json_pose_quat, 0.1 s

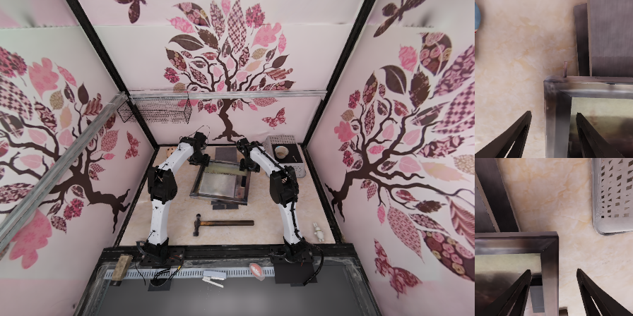R 425 -132 112, 19 -6 -98, -16 -99 3, 69. L 476 161 115, 22 -3 -98, -16 -99 -1, 68. Camera -139 -58 899, 65 0 -76, -2 -100 -1
{"right": {"position": [0.425, -0.132, 0.112], "rotation": [0.021, 0.992, -0.076, 0.096], "gripper": 0.069}, "left": {"position": [0.476, 0.161, 0.115], "rotation": [0.005, 0.991, -0.079, 0.109], "gripper": 0.068}}

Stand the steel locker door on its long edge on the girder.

{"right": {"position": [0.432, -0.130, 0.101], "rotation": [0.012, 0.993, -0.072, 0.093]}, "left": {"position": [0.478, 0.161, 0.104], "rotation": [0.010, 0.992, -0.078, 0.097], "gripper": 0.069}}
